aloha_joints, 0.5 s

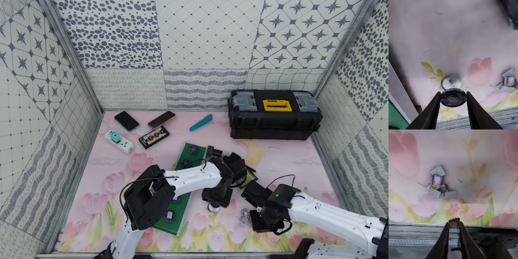R joints 46 69 39 -60 1 42, 115 -182 62, -1 -1 -100, 7 -100 1, 16. L joints -58 118 89 -59 -2 -37, 214 -29 47, 1 -2 -100, -34 -94 1, 43. Camera -111 59 887, 64 0 -77, 0 -100 0
[-1.017, 2.065, 1.551, -1.034, -0.030, -0.651, 0.49, 0.804, 1.198, 0.685, -1.054, 0.021, 0.737, 0.18]

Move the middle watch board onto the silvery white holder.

[-1.014, 2.122, 1.517, -0.975, -0.029, -0.650, 0.36, 0.804, 1.198, 0.685, -1.054, 0.021, 0.737, 0.13]
